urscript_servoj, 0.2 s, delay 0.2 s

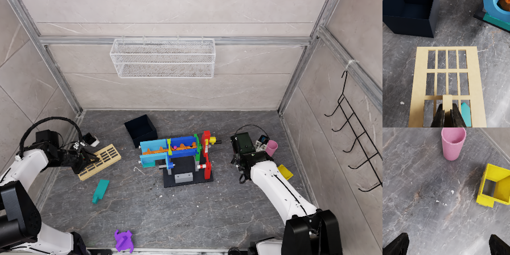R joints 13 77 53 -41 29 43, 312 -316 144, 47 -39 -79, -61 -79 3, 89. L joints 20 87 59 -44 40 65, 337 317 137, 45 -52 -73, -77 -64 -2, 9. Camera -115 -77 873, 65 1 -76, 1 -100 0
servoj([0.2282, 1.3356, 0.9257, -0.7231, 0.5094, 0.7545]) # right
rq_move(13) # right
servoj([0.3552, 1.5235, 1.0333, -0.7696, 0.6914, 1.1319]) # left
rq_move(231) # left

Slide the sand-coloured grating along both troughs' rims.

servoj([0.0793, 1.2919, 0.7376, -0.5108, 0.5554, 0.7606]) # right
rq_move(11) # right
servoj([0.2799, 1.6177, 1.2257, -1.0131, 0.7554, 1.3204]) # left
rq_move(255) # left
